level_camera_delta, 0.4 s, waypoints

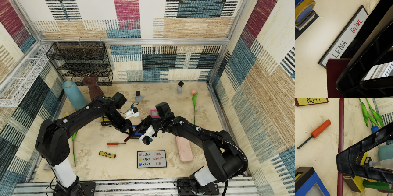R -53 736 372, -87 48 2, -44 -80 41, 32. L -94 734 350, 54 79 -28, 59 -60 -54, 21. Camera 887, -1 78 62, 100 1 0

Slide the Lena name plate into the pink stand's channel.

R494503500498499500468 L500500500500500500479
